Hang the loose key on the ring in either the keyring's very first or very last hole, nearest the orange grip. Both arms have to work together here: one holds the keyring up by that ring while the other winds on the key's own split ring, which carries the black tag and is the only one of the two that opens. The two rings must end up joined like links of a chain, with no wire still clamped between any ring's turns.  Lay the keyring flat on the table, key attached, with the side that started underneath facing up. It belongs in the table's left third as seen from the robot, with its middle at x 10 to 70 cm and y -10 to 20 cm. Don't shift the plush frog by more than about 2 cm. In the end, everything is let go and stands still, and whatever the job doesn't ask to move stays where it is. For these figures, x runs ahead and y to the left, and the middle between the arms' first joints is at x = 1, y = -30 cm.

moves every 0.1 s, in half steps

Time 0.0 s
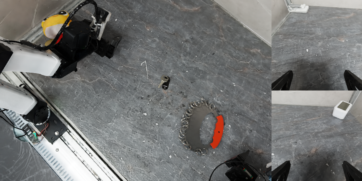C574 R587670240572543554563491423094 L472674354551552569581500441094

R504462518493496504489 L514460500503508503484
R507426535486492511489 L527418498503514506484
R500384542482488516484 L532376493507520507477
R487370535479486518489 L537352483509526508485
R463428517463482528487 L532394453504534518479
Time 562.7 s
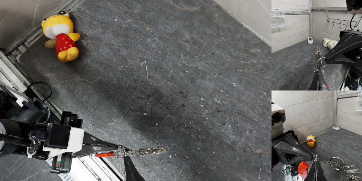C574 R491600248470515594595518527001 L485602253599510489489493401002

R506496497500502508500 L501488501496502490500
R506496497500502506500 L501488501497500494500
R506496497 L501488501
R506496497 L501488501
R506496497 L501488501
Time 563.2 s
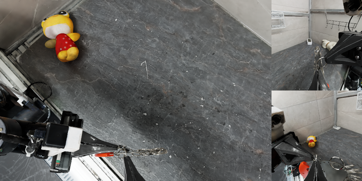C574 R491599248470515594594520527001 L485602253599508488488493401002

R504498499 L501490501
L501494501
L501496504
L500498503
hold
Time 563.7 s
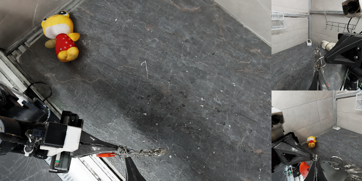C574 R492599248471514595594521526001 L485601253599507487488492401002

hold
hold
hold
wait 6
R500502500499500501500 L500498503497500494500
R500502500497500506500 L500498503496502487500
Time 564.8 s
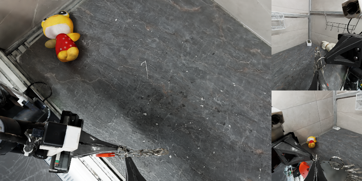C574 R492599248471514595594521526001 L485601253599506488488492401002

R500502500497500509500 L497498503494504483500
R500502500496498510500 L497496503493506482500
R499502499497498511500 L497494503493506482500
R500502500497498511500 L497492503491506480500
R499502499497500511500 L497492503491506480500
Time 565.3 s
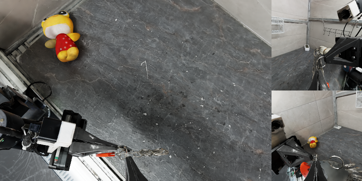C574 R492599248470514594593526526001 L485601253599494485484489402002

R499502499497500511500 L497492503491506480500
R499502499497500511500 L497490503491504480500
R500502500497500511500 L497490503491504477500
R499502499497498511500 L497488503491504477500
R499502499499498510500 L497488503491504477500
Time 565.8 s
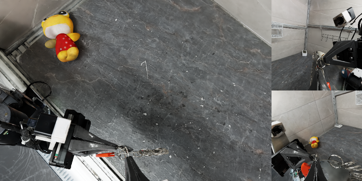C574 R492599248470514594592532524001 L485601253597482483480486403002

R499502499499498510500 L497488503491502477500
R497502497499498510500 L497488503490502476500
R499502499497498509500 L496482507489502475500
R500502497497498509500 L496482507489502475500
R497502497499498510500 L494480506489502475500
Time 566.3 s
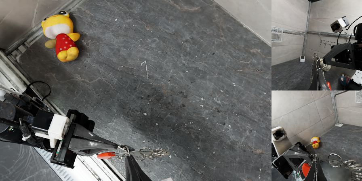C574 R492599248470514594590536524001 L485601254594471483478483404002

R497502497497498511500 L493480504489502475500
R496502496497498511500 L492478506487502473500
R496504496497496511500 L492478506489502472500
R496504496499496507500 L492478506490502476500
R496504496499496504500 L490478504493504482500
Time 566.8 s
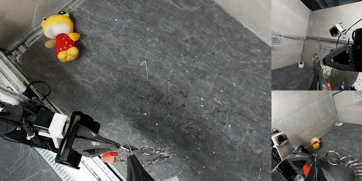C574 R493599249471514595589541522001 L486602254591461486477481405002

R491502494500494503500 L490482501496504487500
R491504494500494503500 L490482501497504492500
R493506496 L490486501497504492500
R494508497 L493488501499502493500
R496508499 L493488504497502494500
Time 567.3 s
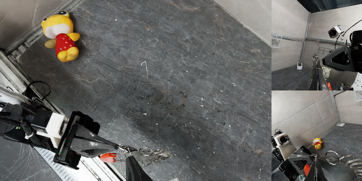C574 R493598248469511594587542524001 L485601253589458484474481405002

R497510500 L496490504
R497510500 L496492504
R499512499 L496492504
R499512499 L497494503
R500512500 L499494504
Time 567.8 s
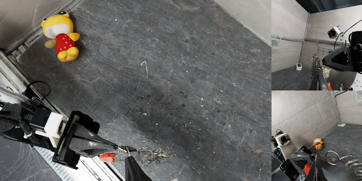C574 R492597248468511594587543525001 L485600253589457484474481405002

R500512500 L499494504
R500512500 L499494504
R500512500 L499494504
R500512500 L499494504
R500512500 L499494504
R500512500 L499494504
R500512500 L499494504
R500510500 L499494504
R500510500 L499494504
R500510500 L499494504
R500510500 L499494504
R500510500 L499494504
R500510500 L499494504
R500508500496500501500 L499494504496498499500
R500508500494500506500 L499490504493498499500
R500508500493500510500 L499490504493498499500
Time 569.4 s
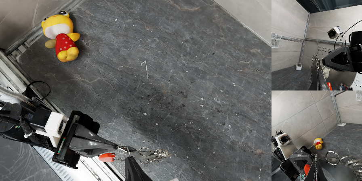C574 R492598248468511594586544524001 L485601253589458484474481406002

R500508500493500513500 L499488504490498499500
R500508500493500513500 L499486504489498500500
R499506499493500513500 L499484504487498499500
R499506499494498514500 L499482504487498499500
R499504499494498514500 L499478504486498497500
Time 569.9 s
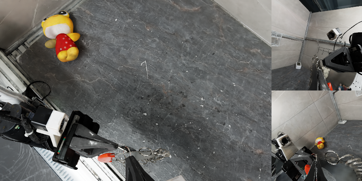C574 R493599248468512594583551522001 L485601254590459485474477406002

R499502499494498514500 L499476504486496497500
R499500499496498516500 L499474504486496497500
R497500500497498511500 L500472506487496496500
R499498499499500507500 L500472506489496494500
R499496499 L499470504490498496500
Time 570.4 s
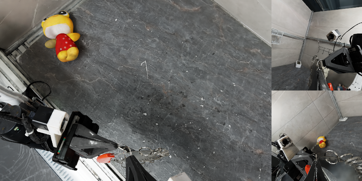C574 R493599248467512594580557521001 L485602254591460487475474407002

R497496497 L499470504491498494500
R499496499 L499470504491498494500
L499474504491498494500
R497504500 L499480504494498494500
R494508500 L499484504496498496500
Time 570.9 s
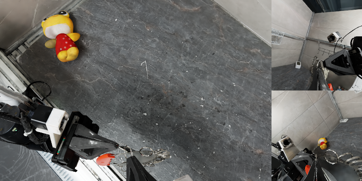C574 R493598248468510594579558521001 L485600254591459489476472407002

R494510500 L496486504496500496500
R494508500 L496488504
R496508499 L494488503
R494508497 L496490501
R494508497 L496490501
R496508499 L496490501
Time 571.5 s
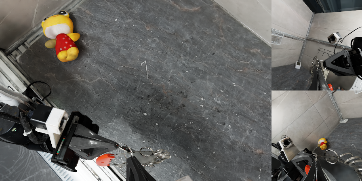C574 R493597248468509594579558521001 L485599254590459489476471407002

R496508499 L497490503
R497508497 L497492503
R497508497 L497492503
R497510497 L497494503
R496510499 L497494503
R496510499 L497494503
R499510499 L497496503
R499510499 L497496503
R497510497 L499496501
R497510497 L499496501
R499510499 L499496501
R499512499 L499496501
R499512499
R499512499
R499512499 L497496503
R499512499 L497494503
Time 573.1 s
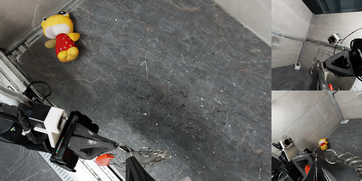C574 R493596248467508594578558522001 L485598254590458489475471408002

R499512499494498497500 L496494504
R500514497494498497500 L496494504
R501516499493498496500 L496494504
R501516499493500496500 L497494506
R503520500493500496500 L497494506
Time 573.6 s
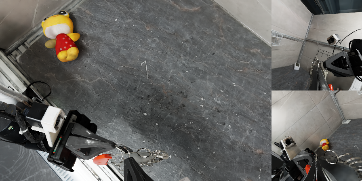C574 R492596248466507594577559524001 L484597254590457488474471408002

R504518499493500496500 L499496504
R504518499493500496500 L499496504
R504522501491500494500 L500498506
R504522501491500494500 L500498506
R503522500491500494500 L499498504
R504520499491502494500 L499498504
R506520500491502494500 L500498506
R506520500491502494500 L500498506
R506520500493502496500 L500498506
R506520500493502496500 L499498504
R506520500491502494500 L500498506
R506522500491502494500 L500498506
R506522500491502494500 L500498506501498507500
R506520500491502494500 L500498506501500513500
R506522500491502494500 L501500504504502518500
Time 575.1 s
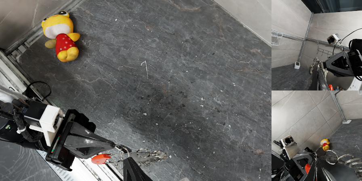C574 R492595248465506594577559525001 L484596254591460487474472408002

R506522500491502494500 L501502504504504521500
R507524501491502494500 L503504503504504524500
R509526503490504493500 L504508504504504524500
R510526501490504493500 L506510503506504525500
R511528503490504493500 L507512504506504525500
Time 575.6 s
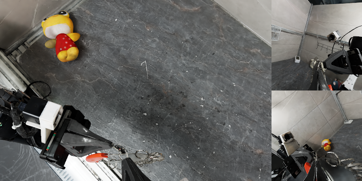C574 R491595247464505593576560526001 L483595254594471482474471408002

R511528500491504492500 L506514503506504528500
R510528501490504490500 L506514503506504528500
R511530503490504490500 L506516503506504528500
R510530504489504492500 L506516503506506528500
R511530503490504490500 L506518503507506530500
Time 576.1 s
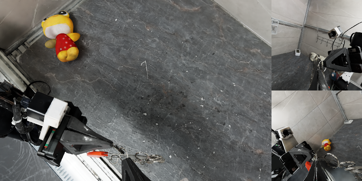C574 R491594247464505593576560526001 L484594254596484477473471408002

R511530503490504490500 L506518503507506530500
R510528501490504490500 L503520503506502523500
R511530503490504490500 L503520503504500516500
R511530503490506490500 L506520503503498511500
R511528503491506492500 L506518503504496510500
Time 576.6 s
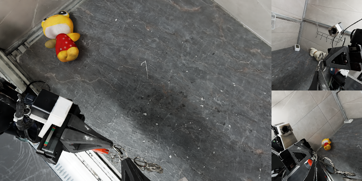C574 R491595247464506593576560526001 L484594254596492474473470409002

R511526503491506492500 L504516504503496508500
R513524504491506492500 L504514504504496507500
R513524504491506492500 L504514504503496506500
R513524504491506492500 L506514503503496506500
R513520501493506493500 L504512504503496506500
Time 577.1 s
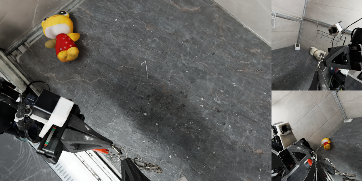C574 R491596247464507593576560525001 L484595254596494474473470408002

R513518501493506493500 L504510504501496504500
R514518503493506493500 L504510504
R513518504494506492500 L504508504
R513516504496506493500 L504508504
R513516504496506493500 L504506504
R513516504496506493500 L504506504
R513516504496506493500 L504506504
R513516504496506493500 L504506504
R513516504496506493500 L504506504
R513516504496506493500 L504506504
R511516503496506493500 L504506504
R511516503496506493500 L503506503
R511516503496506493500 L503506503
R511516503496504493500 L503504503
R510516504496504493500 L503504503
R510516504496504493500 L503504503
R510516504496504493500 L503504503
R511514503496504493500 L503504503
R511514503496504493500 L503504503
R510516504496504493500 L503504503
R510514504496504493500 L501504501
R510514504496504493500 L501504501
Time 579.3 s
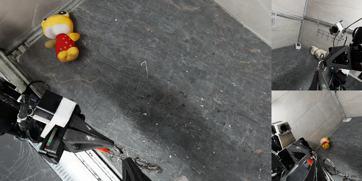C574 R491597247465508593577559524001 L484596255597495475475470408002

R510512501497504494500 L501504501
R510512501497504494500
R510512501497504494500
R510516504496504493500
R509516503496504493500
R509516503496504493500
R509514503496504493500
R510514504494504500500 L501502501500496500500
R509514503492504506500 L501502501497492500500
R509514503492504511500 L501502501497488500500
R509514503490502516500 L503500500496486499500
R509512503490502518500 L503498500496484499500
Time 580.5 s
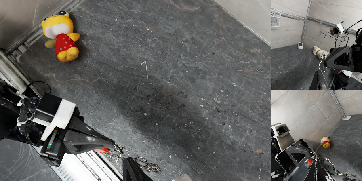C574 R492597248465509593574564521001 L484596255598496481481469407002

R507512504492502520500 L501496499494486497500
R506510503492502520500 L500496497494486497500
R506508503493500521500 L500496494496490499500
R509496503496502524500 L500508483501496501500
R514446508513508532500 L510562445518510518500
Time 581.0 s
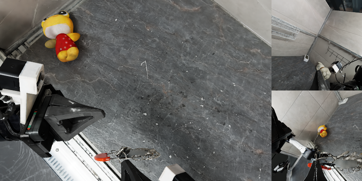C574 R490611246461525588570571511001 L481581266598479508497452413000

R517414514523512537500 L521598422531518528500
R520406517528514531500 L528610412540524534500
R521404518531514525500 L528610409544530532500
R521404518534514520500 L526610408547534532500
R521404518535512518500 L526608402548538534500
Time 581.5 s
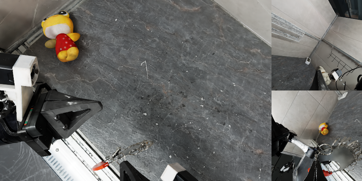C574 R489611245459526588564576507001 L480581268596479516503446416000

R521404518535512518500 L529612399550538535500
R521404518537512517500 L528610404548538534500
R517404517534512522500 L524600416544532529500
R511406514533510527500 L515576433535524524500
R509412511528508531500 L507548448526516517500
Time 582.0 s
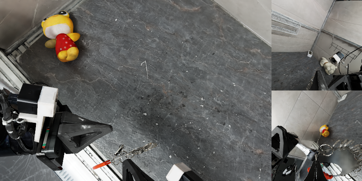C574 R491609246461523589561579506001 L484591260599488508502459409000

R509418511526508531500 L505530460518510513500
R507424510524506532500 L506524475516502510500
R506428508524504527500 L504518482511502508500
R504430507527504521500 L503512486509504506500
R501434507527502515500 L501510487507508504500
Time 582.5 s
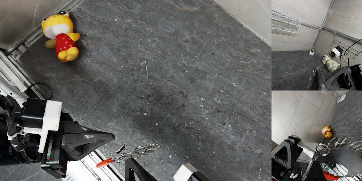C574 R492607247462520590553585503001 L484593257599491510505463407000

R499436507527502513500 L500508486507510504500
R500438508526502511500 L501510484507510504500
R501438507526502511500 L503510483509510506500
R501442507524502510500 L501510484507510504500
R500448506523500508500 L500506489506508503500
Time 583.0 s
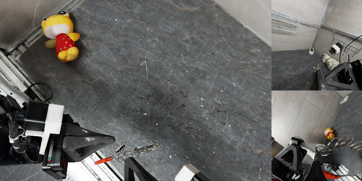C574 R492605247462516591551586506001 L484594256599492507504465406000

R500456503518500507500 L500502494
R500466503514500506500
R500476503510500504500
R500486503506500503500
R500494500
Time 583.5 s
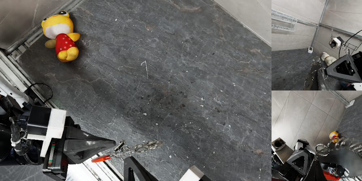C574 R492599248462507592548587513001 L485595255600493504501467406000

L500496503
R500504500
R500504500
R500504500
R497504500
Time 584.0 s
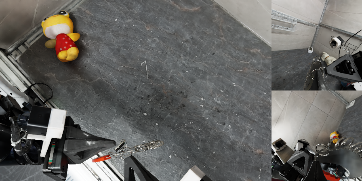C574 R492599248462507592548587513001 L485595255600493504501467406000

R497504500
R499504499
R500504500
R499504499
R500504500
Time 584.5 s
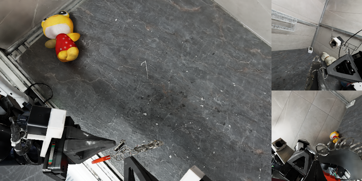C574 R492599248462507592547587513001 L485595255600493504501467406000

R500504500
R500504500
R500504500
hold
hold
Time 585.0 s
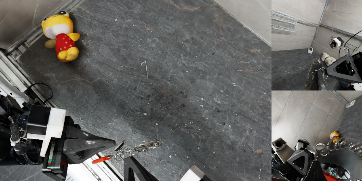C574 R492599248462507592547587513001 L485595255600493504501467406000

hold
hold
hold
hold
hold
hold
